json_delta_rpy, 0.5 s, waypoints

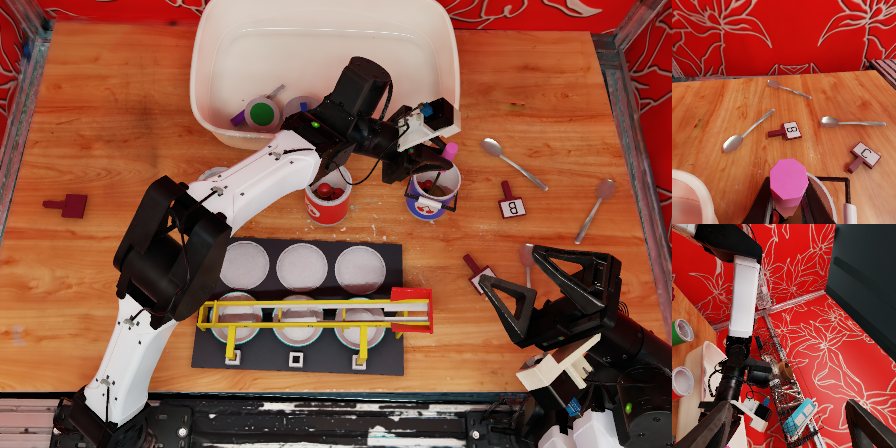R 157 -186 319, 47 85 26, 10 -34 93, 81. L 389 -165 145, -3 -93 -38, -100 4 -2, 17. Camera -12 18 860, 38 -3 -93, 1 -100 3

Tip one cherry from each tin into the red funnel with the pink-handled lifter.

{"right": {"rotation": {"roll": -0.1, "pitch": 0.1, "yaw": 0.1}, "grip": 0.94}, "left": {"position": {"x": -8.0, "y": -0.8, "z": 0.9}, "rotation": {"roll": -0.5, "pitch": -4.0, "yaw": 0.1}, "grip": 0.00}}
